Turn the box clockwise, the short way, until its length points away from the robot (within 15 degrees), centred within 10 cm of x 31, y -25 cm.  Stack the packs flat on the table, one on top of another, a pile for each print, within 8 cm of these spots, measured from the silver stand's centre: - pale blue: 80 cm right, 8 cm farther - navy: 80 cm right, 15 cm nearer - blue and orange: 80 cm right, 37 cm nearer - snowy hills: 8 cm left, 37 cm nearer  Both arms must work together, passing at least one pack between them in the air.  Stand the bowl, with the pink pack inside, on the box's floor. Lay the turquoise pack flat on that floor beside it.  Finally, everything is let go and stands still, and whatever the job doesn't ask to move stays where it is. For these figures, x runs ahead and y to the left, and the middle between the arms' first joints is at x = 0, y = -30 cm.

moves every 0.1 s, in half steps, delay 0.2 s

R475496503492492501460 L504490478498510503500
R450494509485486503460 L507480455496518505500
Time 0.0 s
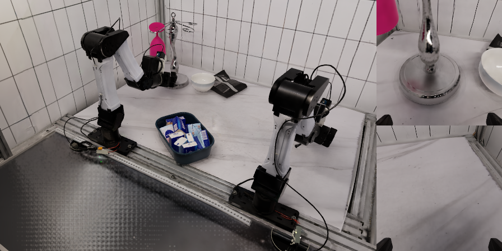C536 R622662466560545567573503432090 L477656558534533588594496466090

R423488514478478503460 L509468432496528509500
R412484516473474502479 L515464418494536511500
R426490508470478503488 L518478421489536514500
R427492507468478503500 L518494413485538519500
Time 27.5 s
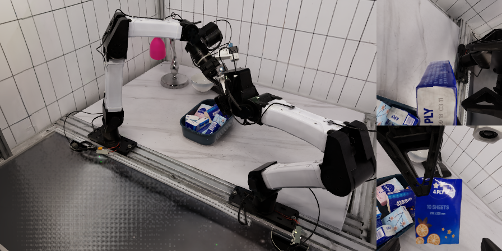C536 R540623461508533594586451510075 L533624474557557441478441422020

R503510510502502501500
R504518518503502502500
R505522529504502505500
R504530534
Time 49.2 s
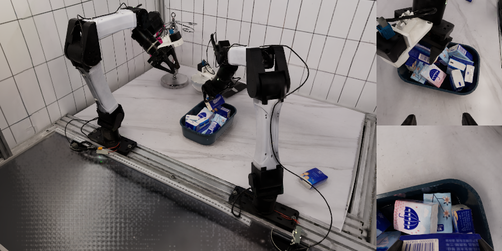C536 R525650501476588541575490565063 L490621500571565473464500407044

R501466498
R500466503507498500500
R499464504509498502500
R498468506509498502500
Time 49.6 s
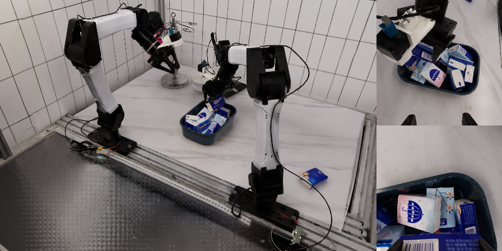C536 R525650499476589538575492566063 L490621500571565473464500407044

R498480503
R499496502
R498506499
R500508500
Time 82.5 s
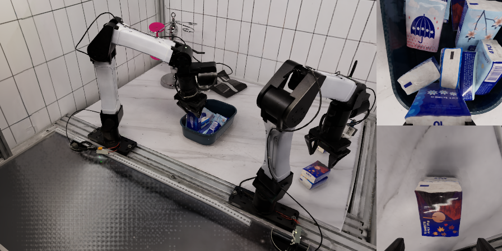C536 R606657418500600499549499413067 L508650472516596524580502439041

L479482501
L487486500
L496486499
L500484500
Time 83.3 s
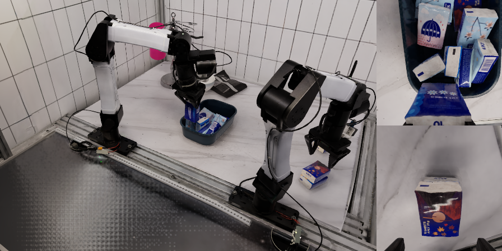C536 R606657418500600499549499413067 L505642472515596524580503440041

L503498500
hold
R490496510504492495509 L514494505491496496500
R481492521507484490509 L523488510482492494500
R468488536513474483505 L538482516470488490500
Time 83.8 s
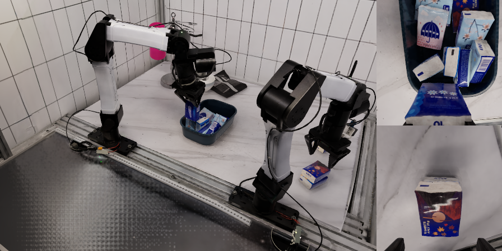C536 R606657418500600499549499413068 L506641472516596524580502439041

R456486542517468478500 L549482522462486491500
R449488544518464476500 L554492519455488493500
R452488546519464475500 L555502514452490494500
R455490549519464475500 L554506511448492493500
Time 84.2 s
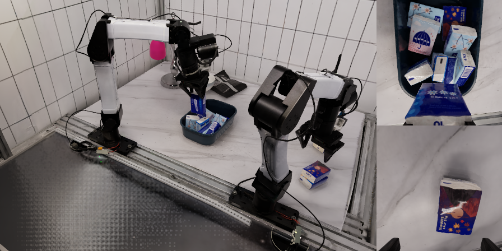C536 R600654423509599506561499420075 L511635476523597513584487448041

R458490548519464475500 L556504510447490490500
R461490551519466472500 L560504508447490490500
R462490549519466472500 L561506506446490489500
R464488550520468470500 L564508509446490489500
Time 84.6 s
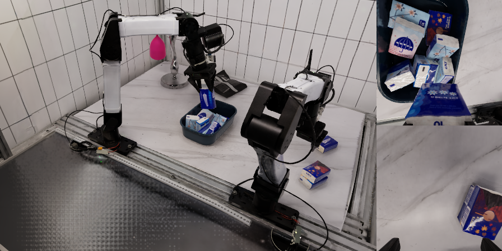C536 R591651431518596520577499436075 L519633481529596493587471460041

R467488550520470470500 L563508510444488487500
R470486552522470469500 L564508511445486486500
R470484555522470469500 L564508511444484485500
R470482555524470468500 L569508512442484483500
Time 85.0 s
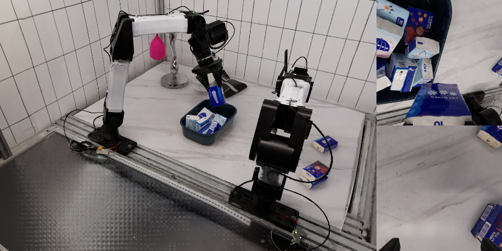C536 R582648438524591534588494453075 L527632485535590473587458475041

R469480557524470468500 L571510516443484482500
R471480558527470468500 L571512516443484482500
R469478560527468468500 L571514516443484482500
R469476560528468466500 L568512517446484481500
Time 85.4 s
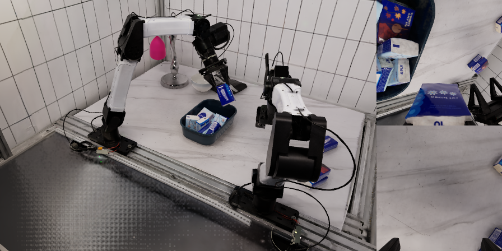C536 R575646446527584547595487471075 L535633488544578457586448495041

R467472563528466466500 L565512517451486482500
R466470564530466465500 L547508511463492486500
R466470564530466465500 L532508504474496491500
R465470566531464466500 L519508502482498494500
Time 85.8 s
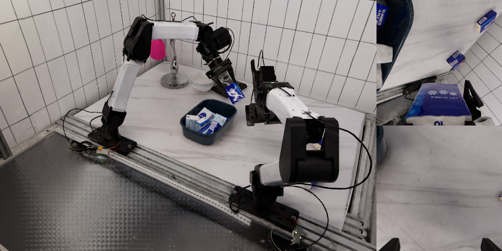C536 R567644453526575561596477487075 L543634491554564446581443514041

R463470565530464468500 L514508501488500496500
R461468568530464468500 L509512502488500499500
R457468566530464468500 L507514500490500500500
R471472551525474474500 L506516502490500500500
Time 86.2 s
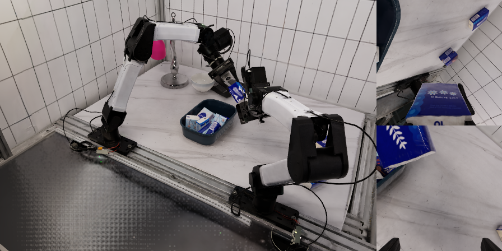C536 R560641461522564573593464503075 L546634492557560443579442518041

R473474545524476478500 L505514504
R477474540523478480500 L502510501
R472478539520478480500 L498506499
R474484533518480483500 L497504498
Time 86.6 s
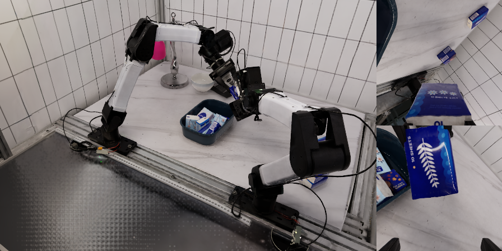C536 R555638468517555582588454513075 L547635492557557441579442520041

R475484529517482485500 L497504498
R479486524516484489500 L497504498
R477488523514484491500
R477490520513484493500
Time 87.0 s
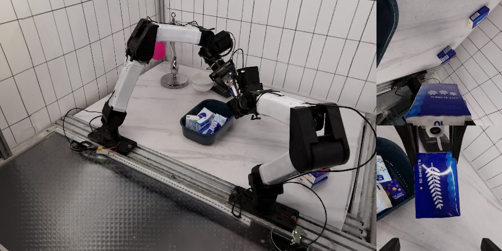C536 R553636472515550586583446517075 L547636492557557440579442521041

R477492520512484491500
R478492519512486491500
R482494514510488493500
R486496509510492497500
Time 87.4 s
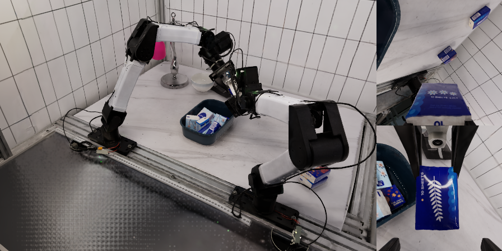C536 R551635474512546588579443519075 L547636492557557440579443521041

R490496507508494499500
R491498506508494499500
R491498506506494499500
R492500504506496499500
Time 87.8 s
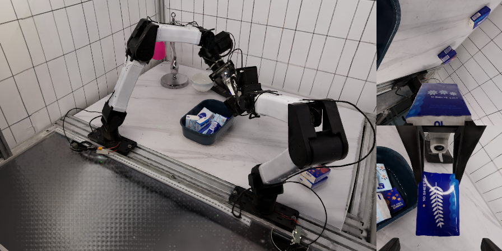C536 R550634475511545589578441520075 L547636492557557440579443521041

R492498504506496499500
R495498504
R498496503
R499496502
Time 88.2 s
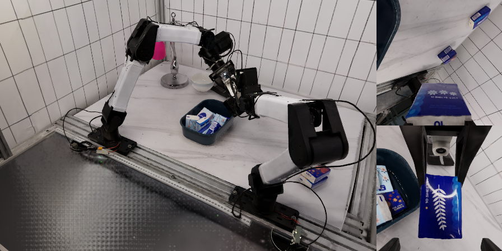C536 R549635475509543590577440521075 L547636492557557440579443521041

hold
hold
hold
hold
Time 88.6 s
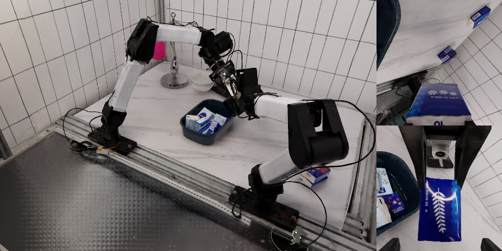C536 R549634475509542590577440521075 L547636492557557440579443521041

R505510506
R512520514503502500500
R513526525
R515524529
R511510531
R508498526507500500500
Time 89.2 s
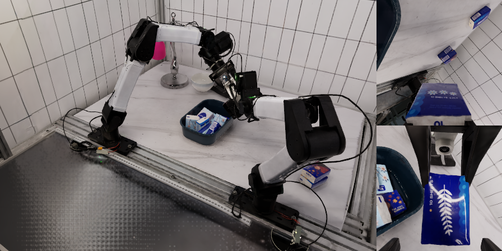C536 R550639477509543590577440521075 L547636492557557440579443521041

R506498522507500500500
R504498521
R507502520
R507502520
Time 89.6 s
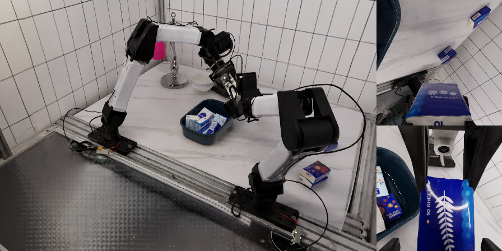C536 R550640481509542590577439520075 L547636492557557440579443521041

R507500520
R507496518
R506490512
R506486509
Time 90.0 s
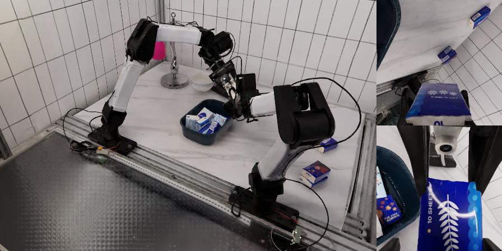C536 R550642483509542590577439521075 L547636492557557440579443521041

R506486509
R507488508
R505488506
R505490506
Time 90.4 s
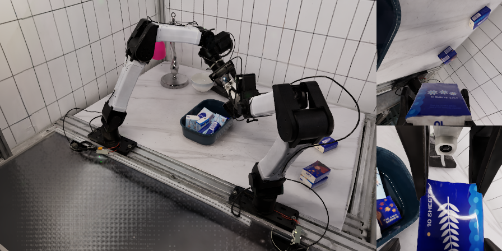C536 R550642484509542590577439521075 L547636492557557440579443521041

R501490506
R501490506
R499492504
R500494503
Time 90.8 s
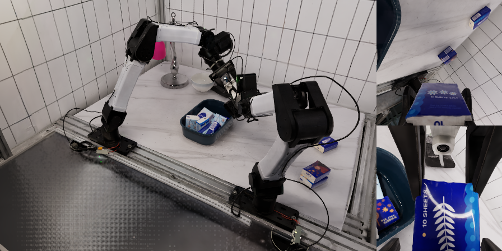C536 R551642484509541591577439520075 L547636492557557440579443521041

hold
hold
hold
hold
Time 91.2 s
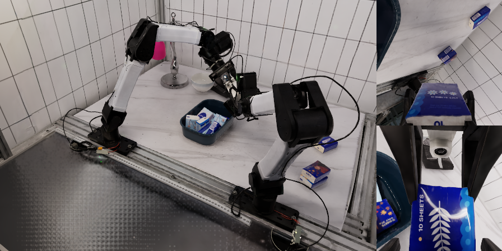C536 R551641485509540591577439519075 L547636492557557440579443521041

hold
R500502500499500502460
R500502500499500502460
R500502500499500502478
R498502499500500500494
R498502499500500500494
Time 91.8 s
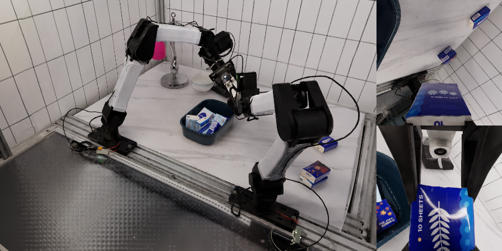C536 R551641485509540591577439519042 L547636492557557440579443521041

R498502499500500500494
R501502498500500500504
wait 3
L500500500500500500526
L500500500500500500526
L500500500500500500516
hold
